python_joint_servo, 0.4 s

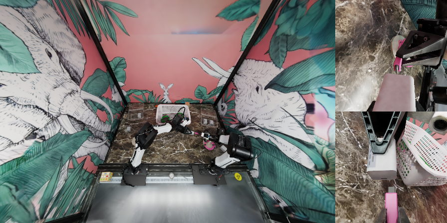R joints -20 92 27 -3 -75 -96, 277 -234 89, 44 86 -24, 83 -30 46, 12. L joints -45 120 81 -6 40 -24, 281 -148 111, -10 -84 -53, -58 -38 72, 38. Camera -119 63 900, 63 -1 -77, 0 -100 2
right.servo_j([-0.358, 1.610, 0.472, -0.051, -1.310, -1.672])
right.gripper.move(0.012)
left.servo_j([-0.782, 2.088, 1.407, -0.100, 0.705, -0.420])
left.gripper.move(0.038)

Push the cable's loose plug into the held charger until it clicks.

right.servo_j([-0.333, 1.589, 0.446, -0.006, -1.298, -1.641])
right.gripper.move(0.000)
left.servo_j([-0.795, 2.078, 1.405, -0.081, 0.680, -0.408])
left.gripper.move(0.018)
